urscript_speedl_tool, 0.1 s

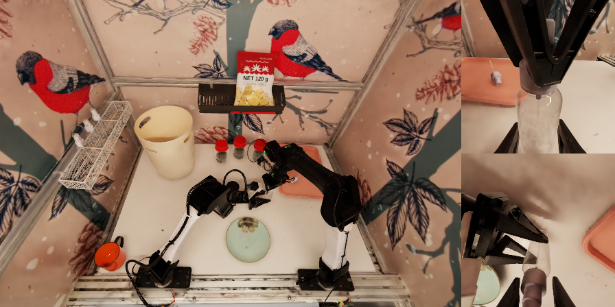R 203 792 492, -9 100 1, 85 8 52, 32. L 197 869 488, 100 3 6, 6 1 -100, 36. Camera 916, 2 75 66, 100 -3 0

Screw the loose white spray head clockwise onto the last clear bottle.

speedl(in_tool([0.000, 0.000, 0.000, 0.03, 0.02, 1.50]), a=5) # right
rq_move(216) # right
speedl(in_tool([0.000, -0.006, -0.002, 0.00, 0.00, 0.00]), a=5) # left
rq_move(217) # left
